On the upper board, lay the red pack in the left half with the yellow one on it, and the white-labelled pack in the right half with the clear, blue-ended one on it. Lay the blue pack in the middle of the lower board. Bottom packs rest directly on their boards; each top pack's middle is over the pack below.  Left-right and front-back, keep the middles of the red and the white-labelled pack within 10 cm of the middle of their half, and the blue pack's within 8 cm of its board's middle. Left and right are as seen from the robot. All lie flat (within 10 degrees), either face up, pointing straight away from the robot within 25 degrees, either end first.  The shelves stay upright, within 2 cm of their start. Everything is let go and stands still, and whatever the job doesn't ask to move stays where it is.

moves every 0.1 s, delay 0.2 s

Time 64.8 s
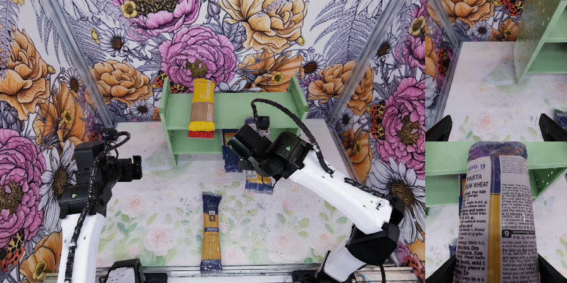C549 R536643367510573567599497489074 L431645362498558582600501502094

R503489561501488506490
R500490559501487507490
R497491551501487507490
R495492544502487508490
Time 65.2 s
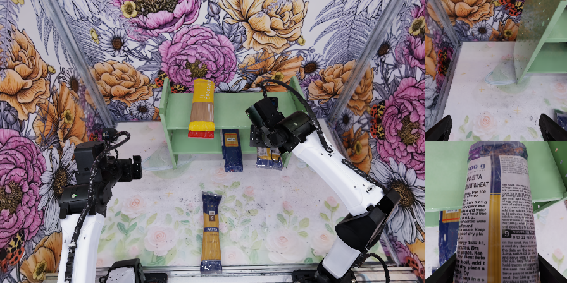C549 R546644386512575565599494489074 L431645362498558582600501502094

R493492535502489508490
R491491530502490508490
R489490526503491509490
R490491522503492509490
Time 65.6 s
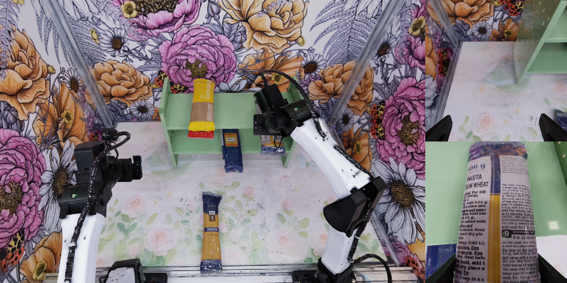C549 R549647399509577563600493494074 L431645362498558582600501502094

R491493517503493509490
R491494515502494509490
R489496513502494509490
R489497512501494508490
